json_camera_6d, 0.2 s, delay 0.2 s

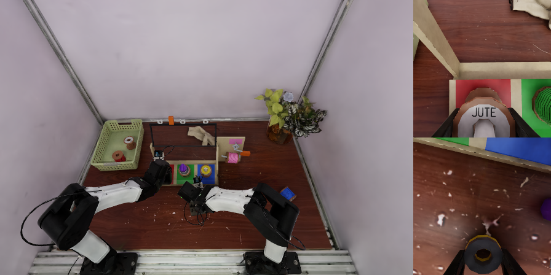R -23 303 885, -5 37 93, 98 -17 13, 39. L -203 157 940, 1 -14 99, 100 -1 -1, 53. Camera 900, -1 -63 -77
{"right": {"position": [-0.023, 0.303, 0.885], "rotation": [-0.208, -0.913, 0.352, 0.977, -0.173, 0.126], "gripper": 0.039}, "left": {"position": [-0.203, 0.157, 0.940], "rotation": [-0.007, -0.989, -0.145, 1.000, -0.005, -0.013], "gripper": 0.053}}

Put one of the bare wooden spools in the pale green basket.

{"right": {"position": [-0.023, 0.303, 0.885], "rotation": [-0.208, -0.913, 0.352, 0.977, -0.173, 0.126], "gripper": 0.000}, "left": {"position": [-0.204, 0.143, 0.902], "rotation": [-0.008, -0.989, -0.147, 1.000, -0.006, -0.014], "gripper": 0.013}}
